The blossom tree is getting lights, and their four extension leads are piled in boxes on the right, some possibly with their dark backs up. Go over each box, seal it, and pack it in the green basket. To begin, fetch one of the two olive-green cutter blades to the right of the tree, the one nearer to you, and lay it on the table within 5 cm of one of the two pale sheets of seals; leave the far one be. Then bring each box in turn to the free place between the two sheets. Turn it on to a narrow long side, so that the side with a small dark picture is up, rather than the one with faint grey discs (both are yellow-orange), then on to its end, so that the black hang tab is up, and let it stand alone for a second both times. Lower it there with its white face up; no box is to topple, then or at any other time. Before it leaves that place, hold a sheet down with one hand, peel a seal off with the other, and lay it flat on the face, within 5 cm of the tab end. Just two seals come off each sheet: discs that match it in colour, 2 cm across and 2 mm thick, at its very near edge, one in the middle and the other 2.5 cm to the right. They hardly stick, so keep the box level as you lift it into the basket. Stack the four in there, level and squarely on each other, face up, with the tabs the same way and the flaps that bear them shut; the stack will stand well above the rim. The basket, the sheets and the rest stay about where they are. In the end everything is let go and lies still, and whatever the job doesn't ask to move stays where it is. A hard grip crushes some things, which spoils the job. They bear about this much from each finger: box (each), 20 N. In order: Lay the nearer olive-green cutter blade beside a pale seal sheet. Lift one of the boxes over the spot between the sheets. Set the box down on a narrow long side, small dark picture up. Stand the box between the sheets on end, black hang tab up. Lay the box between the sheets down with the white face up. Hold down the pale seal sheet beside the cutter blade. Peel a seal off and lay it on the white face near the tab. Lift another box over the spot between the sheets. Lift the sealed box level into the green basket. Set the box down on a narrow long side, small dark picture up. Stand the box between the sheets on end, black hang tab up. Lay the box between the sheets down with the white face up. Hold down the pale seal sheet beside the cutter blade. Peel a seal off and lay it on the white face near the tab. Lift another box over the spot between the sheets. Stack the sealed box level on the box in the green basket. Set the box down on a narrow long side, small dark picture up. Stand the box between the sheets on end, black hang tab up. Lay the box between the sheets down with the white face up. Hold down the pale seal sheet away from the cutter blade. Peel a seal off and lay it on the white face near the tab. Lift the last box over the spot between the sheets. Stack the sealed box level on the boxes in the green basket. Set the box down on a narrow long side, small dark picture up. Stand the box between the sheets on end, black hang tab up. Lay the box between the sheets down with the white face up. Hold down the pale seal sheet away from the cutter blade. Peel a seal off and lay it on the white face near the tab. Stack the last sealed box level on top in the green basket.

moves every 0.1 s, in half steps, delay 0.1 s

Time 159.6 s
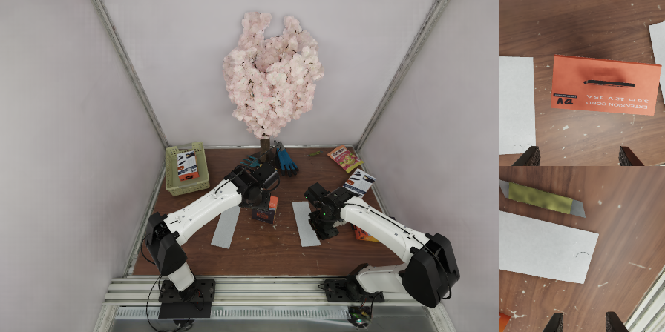C550 R564695326500600498531498405035 L506671346513594530597494477060

L524466528523508499500
L528466527523508499500
L529466524521508499500
L530466526521508499500
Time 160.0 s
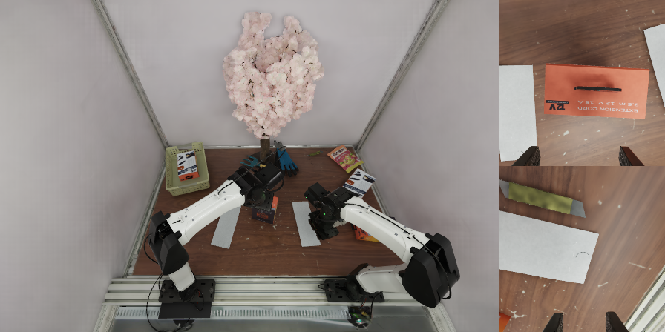C550 R564695326500600498531498405035 L508670347512593534596497474060

L523468524520506497500
L516470522518506498500
L516470522518506498500
L514470523516504497500
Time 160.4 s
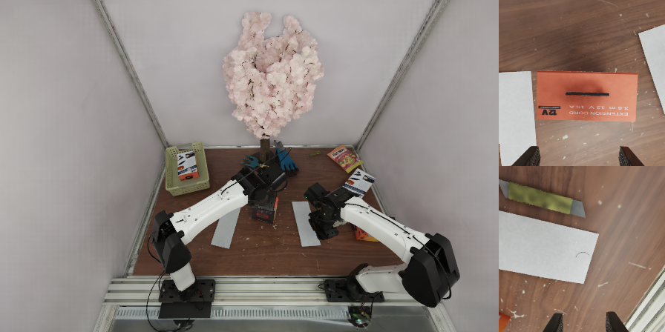C550 R564695326500600498531498405035 L510669347512593536596499471060

L515470520516504497500
L513472521515502495500
L511474520515502495500
L511474520513502496500
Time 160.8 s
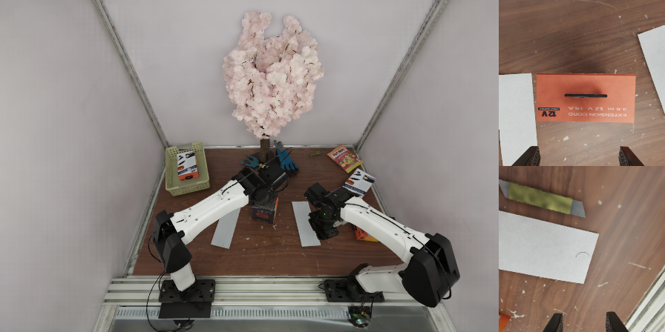C550 R564695326500600498531498405035 L510669348512592537595500470060

L511474520513502496500
L510476518513502496500
L508482512509502497500
L504490507
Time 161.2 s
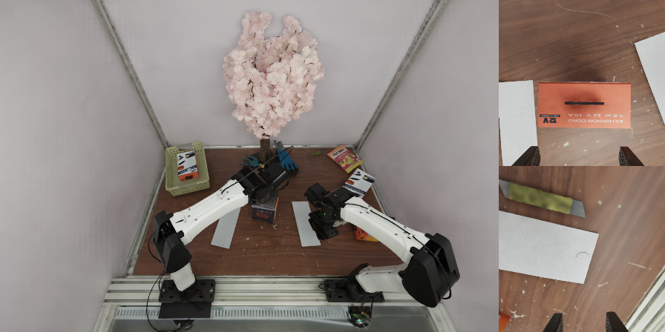C550 R564695326500600498531498405035 L511667350513591540595500470060

L503492501
L500494500
hold
hold
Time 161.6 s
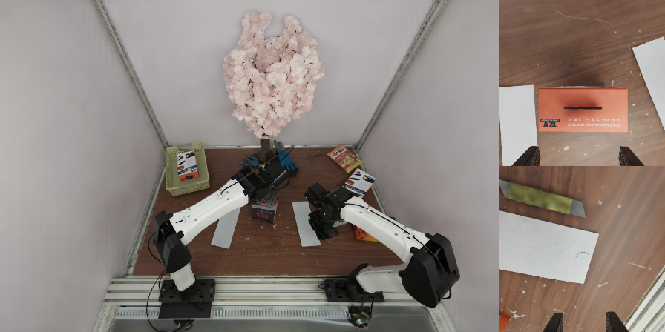C550 R564695326500600498531498405035 L512666350514590542595500469060

hold
L502512506
L507526515
L509538520
L509550520
L504556520
L503554520495498504500
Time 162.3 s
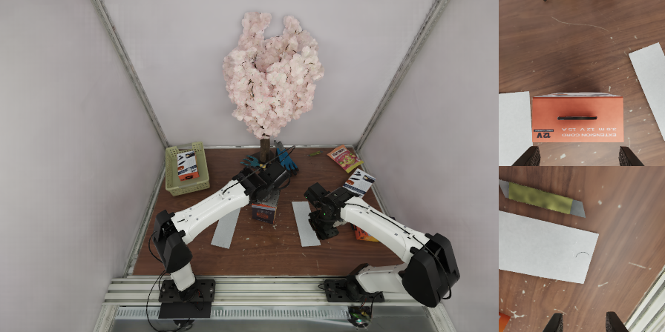C550 R564695326500600498531498405035 L514667352515589544595499468060

L503546516
L501538510
L499538509
L497540509495500504500
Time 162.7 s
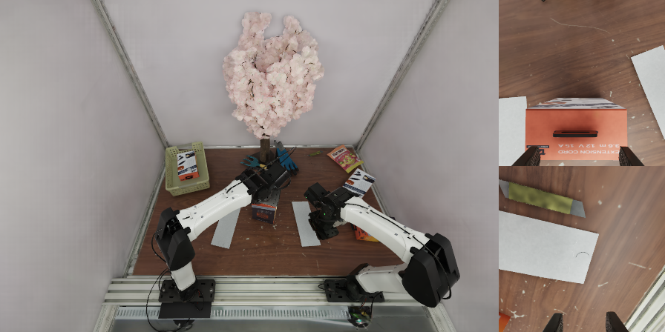C550 R564695326500600498531498405035 L515670355515588544595499469060

L497544509493500504500
L499546509493500504500
L497540505493500504500
L496536501492500503500
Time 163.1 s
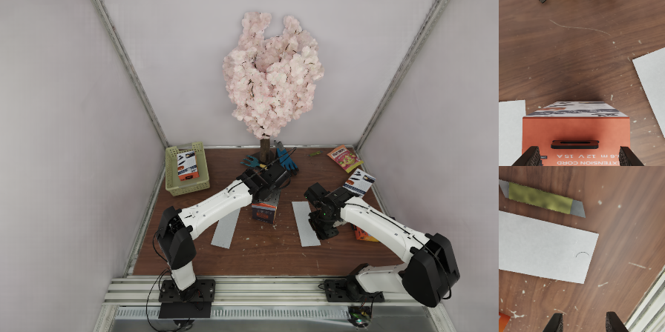C550 R564695326500600498531498405035 L515672356515588545595499469060

L494530500492500503500
L493530498492500503500
L495530497492500503500
L495530497492500503500
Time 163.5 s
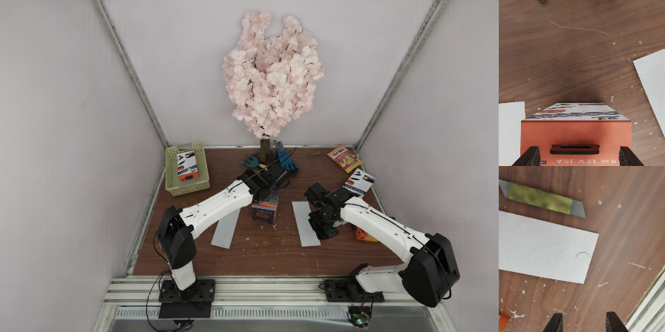C550 R564695326500600498531498405035 L515673357515588545595500468060

L495524497492500503500
L499516498
L501508497496500501476
L501504497498500501476
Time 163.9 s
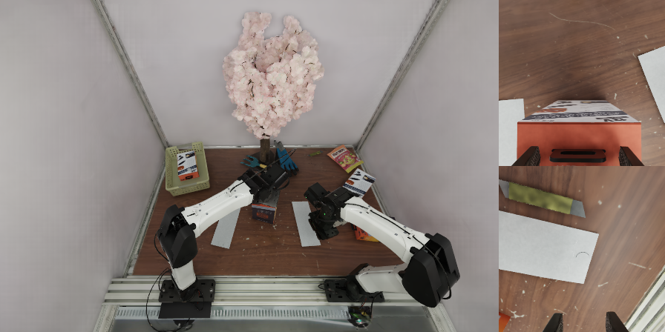C550 R564695326500600498531498405035 L515676357514589542595500469055

L499502498500500500487
hold
hold
hold
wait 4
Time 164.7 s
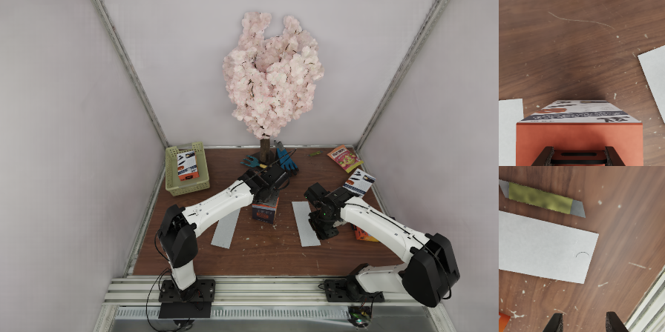C550 R564695326500600498531498405035 L515676357514590542595499469039

L497500491502498499500
L494502481504498499500
L487502468508494499500
L484502457512492498500
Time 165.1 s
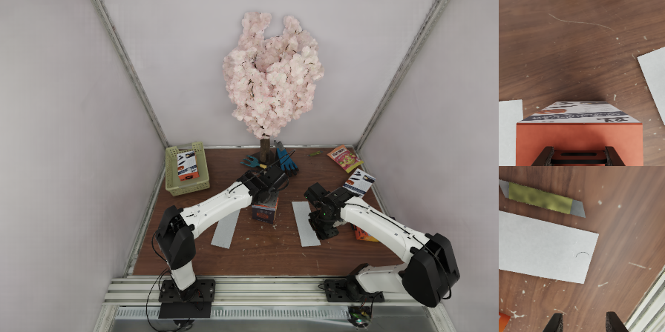C550 R564695326500600498531498405035 L514676356516588544595499469039

L480506447512490498500
L480508441512490498500
L480510441513490500500
L480512439511490501500
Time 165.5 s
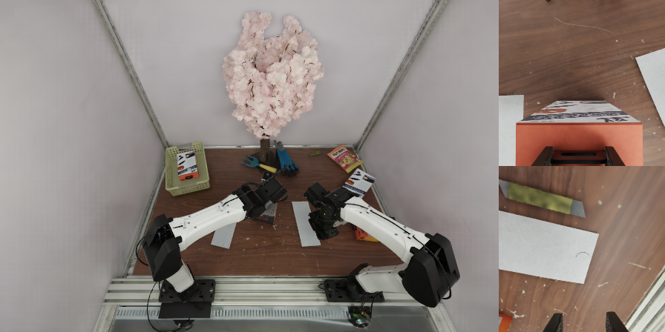C550 R564695326500600498531498405035 L513676349517582554596499472039

L479518437509488501500
L480524433507488502500
L479530429505488503500
L479538423503488503500
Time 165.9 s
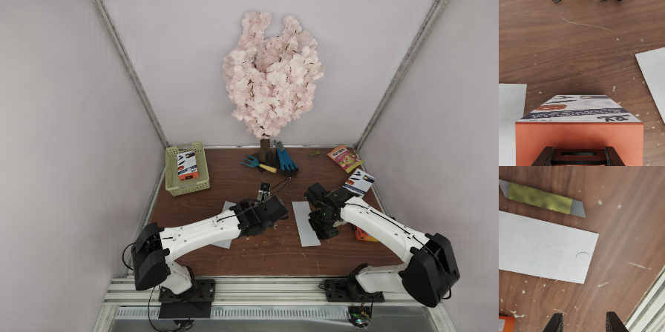C550 R564695326500600498531498405035 L511677341516576563597499477039

L480546420499488504500
L480552420497488505500
L480562422491488505500
L480570422489490506500
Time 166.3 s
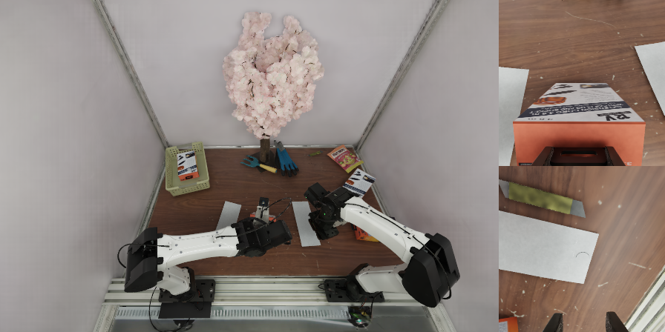C550 R564695326500600498531498405035 L510679330514571569598499481039

L480578427487490506500
L478582434487490506507
L477582444489490506500
L482574451492490503500
